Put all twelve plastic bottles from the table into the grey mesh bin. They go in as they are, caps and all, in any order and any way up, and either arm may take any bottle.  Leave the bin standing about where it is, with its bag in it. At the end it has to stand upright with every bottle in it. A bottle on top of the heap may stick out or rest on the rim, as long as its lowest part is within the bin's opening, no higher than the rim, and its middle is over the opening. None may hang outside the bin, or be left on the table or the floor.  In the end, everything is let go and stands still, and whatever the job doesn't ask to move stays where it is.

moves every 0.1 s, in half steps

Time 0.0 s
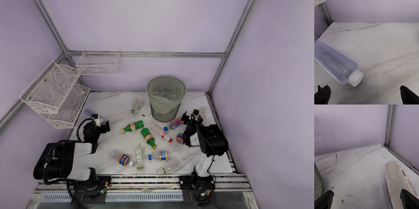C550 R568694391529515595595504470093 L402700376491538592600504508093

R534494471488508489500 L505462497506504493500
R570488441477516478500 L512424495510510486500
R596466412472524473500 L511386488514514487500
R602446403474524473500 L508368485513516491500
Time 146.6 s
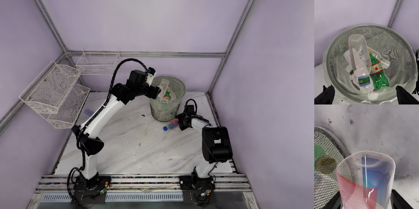C550 R543711381474586544542552426063 L494633391548556567583496444081

R529410447486492482500 L297568461440416525500
R542382436494484476500 L290556459448412527500
R554364429499478471500 L293558454454414530500
R554334437510472469500 L304568452456416537500
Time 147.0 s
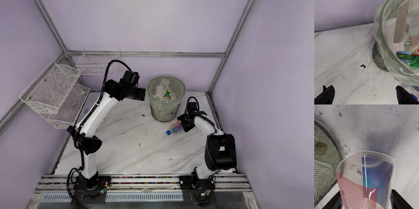C550 R546702371479592534551539424063 L472642389518575564597496477081

R556316448520470470500 L312576454459418541500
R545300468532468471500 L323580467465420543500
R538294478540468471500 L334588482471420544500
R527294492546466472500 L342606497474420547500
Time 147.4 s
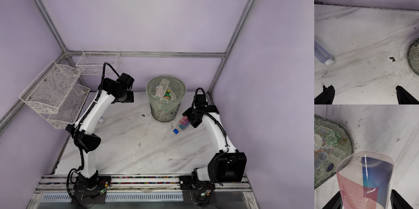C550 R553677366487591539567537436063 L448651385485584552599509514081

R520296503549466475500 L346616506480422549500
R506288518559466477500 L349616513491424545500
R495278530569464480500 L349610519502426542500
R480270547579462478500 L354602524515430539500
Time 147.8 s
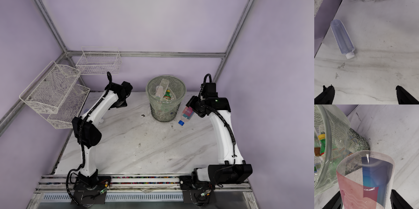C550 R554645370488579561581543460063 L426673388450581530581531550081

R469270560585462480500 L359602528522434538500
R458278578587462474500 L370598520522442538500
R453278591592464471500 L379592514522450536500
R451284607598470462500 L402576499511462530500
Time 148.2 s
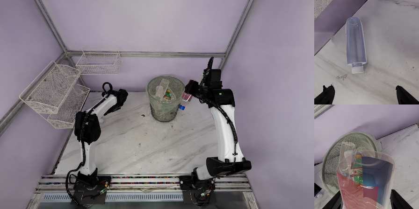C550 R548623381484561578590541486063 L410689392434572521561534571081

R454288614601478457500 L422562483498474524500
R453320624597488449500 L448534483495484519500
R453346633592496444500 L465514481492490517500
R453416626572498441500 L473502483492494515500
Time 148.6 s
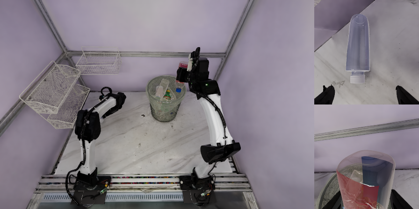C550 R538609402484537591598520509063 L403698392429569517552534578081

R455468617553500441500 L474498481490496514500
R469522575525496448500 L476498480488496514500
R480560540502494457500 L474498479488496514500
R494566509491492469500 L477500478486498513500
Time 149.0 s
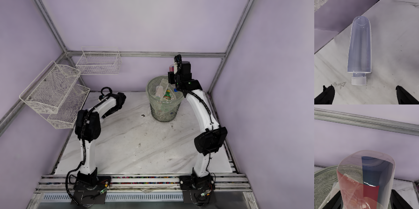C550 R529625418490539592598490515063 L403697392428567517551535579081

R497560495489490477500 L482502481489498510500
R499552487488490483500 L489500487492500506500
R497550487487490486500 L496502491495500503500
R495542486488490489500 L499502496
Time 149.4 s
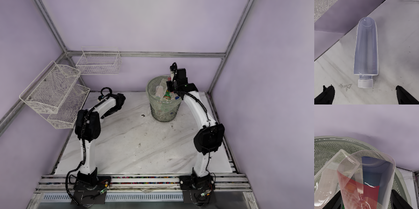C550 R529645417493556582596480522063 L400697390425564513548541578081

R495540486490490491500
R494518490497492497500
R495498497504494501500
R498478501508496502515
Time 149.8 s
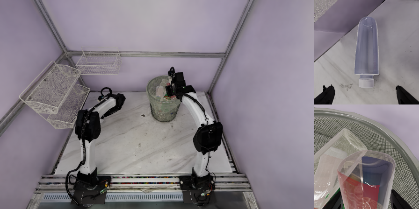C550 R528654415493563578594478526065 L400697389424564513548541577081

R500474500508498502516
R500470500509498504510
R499462504511498505500
R499458504513498505500
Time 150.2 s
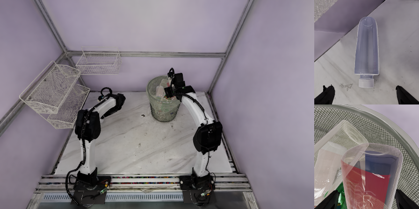C550 R528656415494565576594478527077 L400697389424564513548541577081

R499454506515498506500
R499424477513498499500
R498396450510496492500
R485372416503492497500
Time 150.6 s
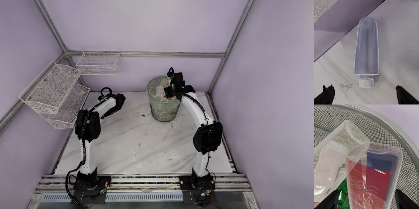C550 R527653412494566575593476529077 L400697389424564513548541577081

R477352391498490501500
R476368377483492520500
R482400372467496533500
R491446411467500535500
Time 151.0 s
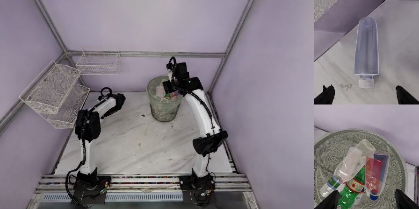C550 R523629398484564575593485534077 L400697390425564513548541577081

R492486457470502532500
R493530486473502518500
R497540497477504511500
R502526492486504507500
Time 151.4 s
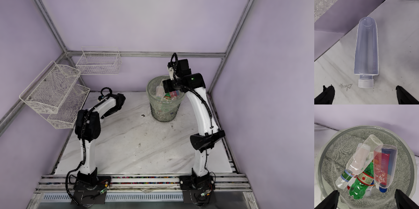C550 R521629396478570568594496535077 L400697390425564513548541578081

R504504491492502506500
R504500493497502505500
R505496495
R505494497
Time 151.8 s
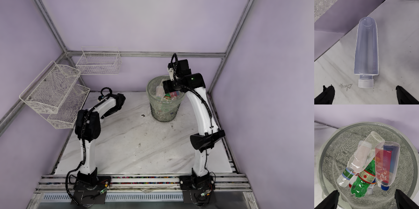C550 R521630395477571566594498534077 L400697390425564513548541578081

R505494497
R503494497
R503494497
R501494496
R501494496
R503494497
R501494496
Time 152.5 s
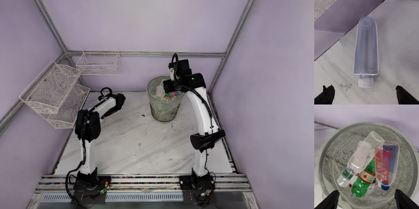C550 R521630395477571566594499534077 L400697390425565513548541578081

R524486469501496502515 L468528529506506499500
R545478441503494505515 L436554561513510497500
R571472410507494506509 L411570552511508498500
R580460400517496506500 L407562543510504500500
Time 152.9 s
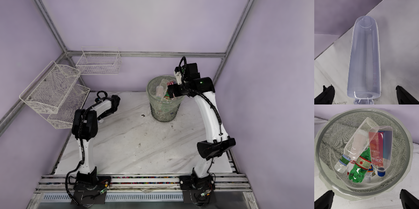C550 R529631387477574563594502533092 L391705392425565514549540577081

R580464400523498506500 L437546522506504501500
R579472406526500504500 L463536507500504502500
R572482423526504502500 L486516507502504500495
R566488432525506500500 L499504512502504500495
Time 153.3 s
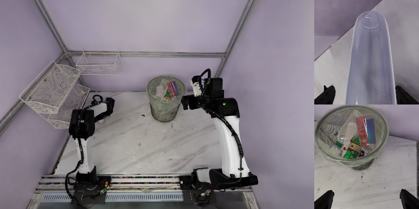C550 R545627366478567571596502528092 L382713391425565512548542577080

R554498449519508498500 L503498513504504501490
R546506462513510497500 L503496511504502501490
R526506488507506498500 L504496509504502501490
R509504506 L502496509502502500490
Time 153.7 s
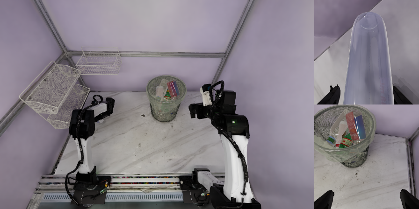C550 R554628355484561577598500520092 L382713392425565513549542577064

R500502518 L502496507502502500490
R497502520 L502496507502502500490
R497502520 L503496505502500500490
R498502518 L501496502502500500490
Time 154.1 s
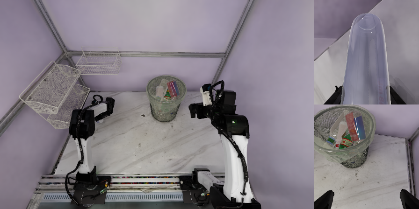C550 R554628356484561578598500520092 L382713392425565513549541577053

R498502516 L500496502502500500490
R497502512 L500496502502500500490
R499500506 L500496502500500500495
L500496502500500500495
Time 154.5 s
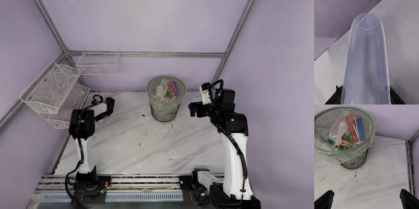C550 R554628358484561578598499521092 L382713393425565514549541577053

L500498500500500500495
L500496500500500500505
L500498502
L503460495495502497500
L507422487489506493500
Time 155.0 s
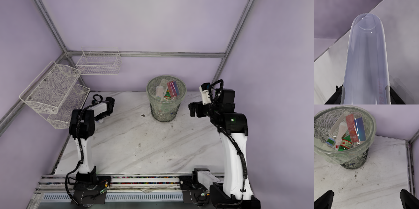C550 R554628358484561578598499521092 L382712393425565513550542576053

L529420493484522473500
L546428497482538456500
L555432511490554446500
L554436523499562444500
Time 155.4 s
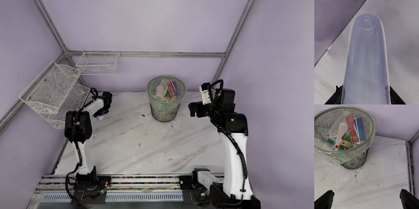C550 R554628358484561578598499521092 L388702394441579519569536563053

L549432528508572449500
L548426532516578452500
L550416533525584465500
L551404537533588473500
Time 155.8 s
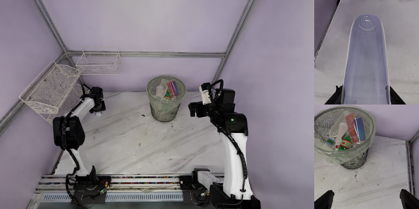C550 R554628358484561578598499521092 L392692396469587538592516537053

L556384534542588490500
L557364535551584502500
L564342524552564517500
L566328516551544527500
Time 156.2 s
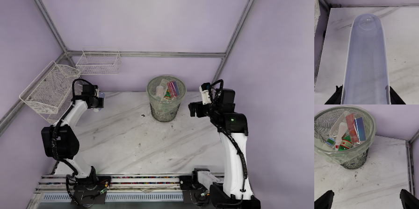C550 R554628358484561578598499521092 L397678399486581557599512508053

L584348508540528522500
L599372506529520515500
L604386505521516505500
L599398499517512498500
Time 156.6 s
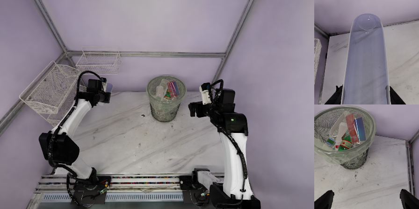C550 R554628358484561578598499521092 L415658400490569571597521493053

L599406499515512491500
L602420504514514485500
L608432512515516481500
L612438515515516479500
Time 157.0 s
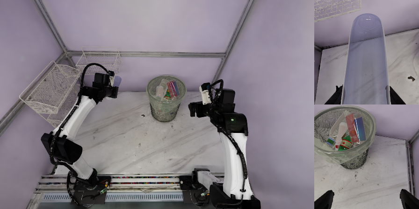C550 R554628358484561578598499521092 L430646400498565576597518487053

L628424523521520472500
L643408531528522468500
L656398536536526463500
L665394540541526460500
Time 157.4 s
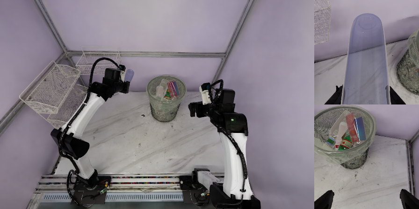C550 R554628358484561578598499521092 L450636404513557581597511477053

L669390543545526458500
L668384545548524454500
L665382542551522451500
L661376539554520447500
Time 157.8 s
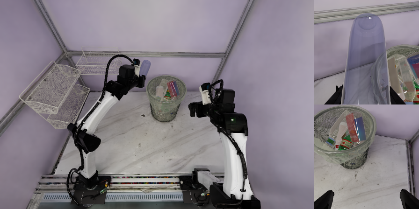C550 R554628358484561578598499521092 L480625411533537587594500465053

L657388532551516444500
L654398527549512442500
L641476514523506456500
L629546503499498471500
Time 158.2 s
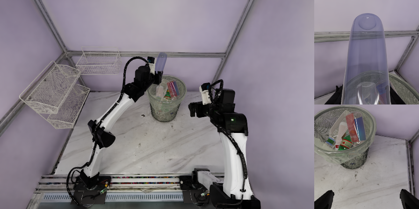C550 R554628358484561578598499521092 L505621415544516589590488458053

L557600479471492499500
L491620461454486522500
L449600455454486528500
L430550456466486523500
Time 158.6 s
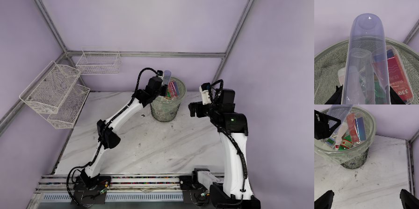C550 R554628358484561578598499521092 L510647410536543583593492464053

L445496464484490508500
L463476476494494499500
L476474488499496496523
L485474494502496492523
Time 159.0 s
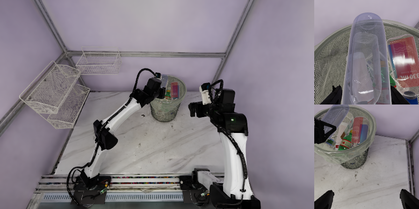C550 R554628358484561578598499521092 L506649406532551580594494466068

L488468499504498491514
L488470499504498493500
L488470499504498493500
L488470499504498493500
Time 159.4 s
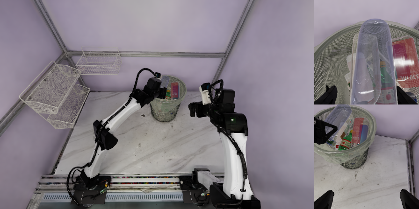C550 R554628358484561578598499521092 L506648406532550580594494466075

L482426491514502493500
L477382484526506496500
L476342473535512498500
L475320467543516500500
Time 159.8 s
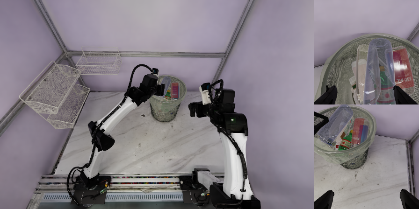C550 R554628358484561578598499521092 L502639405533545583594495465075

L467324459542520504500
L460344453538522511500
L442376441529528517500
L426400431519532523500
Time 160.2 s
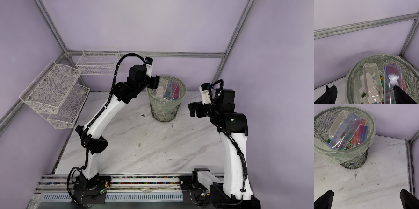C550 R554628358484561578598499521092 L493612398540530587590505457075

L404464419496532524517
L393516416477532525517
L398574422462528522509
L408602430456524518500
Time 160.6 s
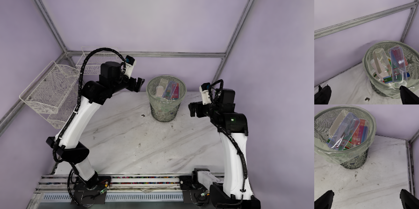C550 R554628358484561578598499521092 L471610386543540581586509450091

L426614441455520514500
L436606449459516508500
L452580468470510503500
L463562483479506501500
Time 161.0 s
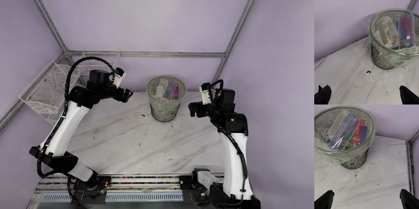C550 R554628358484561578598499521092 L456626379541559570585502448091

L488534491490506500500
L505514497496508499500
L515502499500510500500
L516498500500510498500
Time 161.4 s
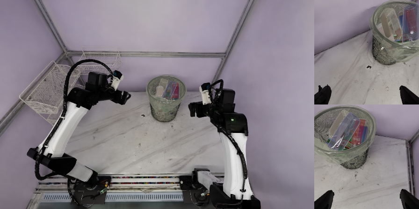C550 R554628358484561578598499521092 L454629378540562568586500449091

L515498499500508498500
L514496501502508499500
L512498503502506500500
L510496502
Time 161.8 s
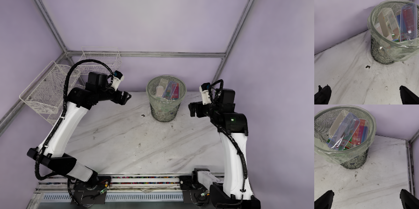C550 R554628358484561578598499521092 L455629377542562567585500447091

L509498504
L505498505
L504498507
L502500507
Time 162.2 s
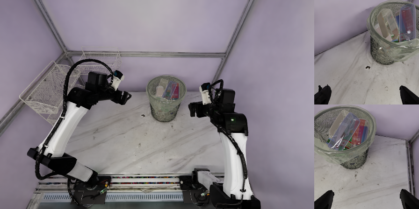C550 R554628358484561578598499521092 L455628378542561567584501446091

L503502505
hold
hold
hold
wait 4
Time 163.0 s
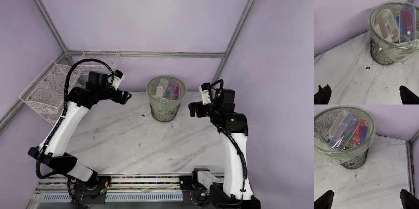C550 R554628358484561578598499521092 L455628378543561567584501446091

hold
hold
hold
hold
